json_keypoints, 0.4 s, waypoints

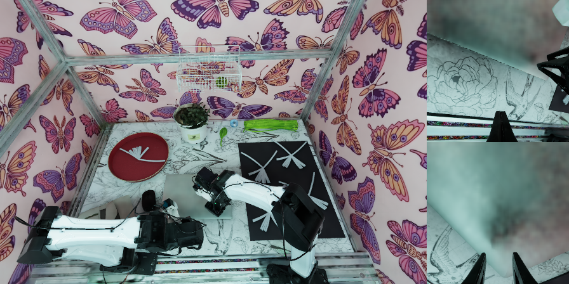R 215 -6 46, 4 9 -100, 87 -50 -1, 29. L 105 91 109, 41 -18 -89, 41 -84 36, 0. Camera -102 -29 881, 62 6 -78, 8 -100 -2
{"right": {"points": [209.6, -16.0, 165.0, 193.6, 6.5, 45.7, 235.9, -17.9, 45.4]}, "left": {"points": [55.2, 112.7, 216.6, 108.9, 82.7, 113.0, 100.6, 99.4, 105.8]}}

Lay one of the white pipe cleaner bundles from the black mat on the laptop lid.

{"right": {"points": [236.0, -182.0, 189.2, 224.6, -158.5, 69.7, 260.3, -189.9, 69.6]}, "left": {"points": [55.2, 112.7, 216.6, 108.8, 82.6, 113.0, 100.5, 99.4, 105.8]}}
